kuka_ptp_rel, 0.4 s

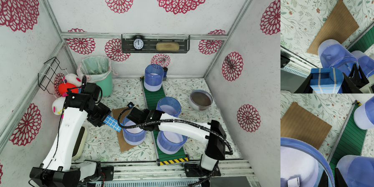R joints 63 106 89 -51 33 12, 276 37 185, 67 5 -74, 53 -73 42, 10. L joints -9 73 84 -88 13 -63, 217 230 263, 19 -26 -95, 75 -58 31, 45. Camera -113 80 888, 62 -4 -78, -4 -100 2

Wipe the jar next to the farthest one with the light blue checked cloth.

R: GRIP(0.0)
L: PTP_REL {A1 -20.71, A2 -7.80, A3 -7.70, A4 6.98, A5 -11.44, A6 -23.57}
L: GRIP(0.0)
